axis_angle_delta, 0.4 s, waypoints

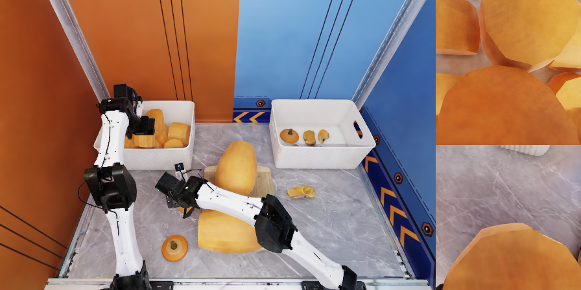R 325 187 54, 54 14 -83, 27 -96 1, 93. L 527 363 191, 46 -3 -89, -2 -100 2, 86. Camera -129 57 873, 65 1 -76, 0 -100 -1

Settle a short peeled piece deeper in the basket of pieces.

right position: 0.0 0.0 0.0; rotation: 0.35 -0.14 -0.92 0.1
left position: 2.9 -2.7 6.3; rotation: 0.09 -0.98 -0.16 16.8; gripper: 5.8
